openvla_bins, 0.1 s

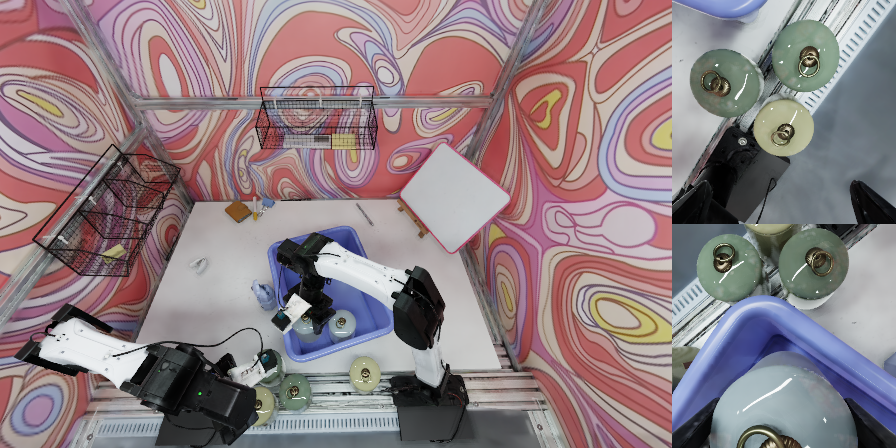R -80 254 726, -18 86 47, -79 -41 45, 80. L -201 374 594, 19 58 79, 57 59 -57, 93. Camera 881, -1 -64 -77

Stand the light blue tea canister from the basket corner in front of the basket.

129 123 118 129 130 136 152 127 126 128 128 130 129 255
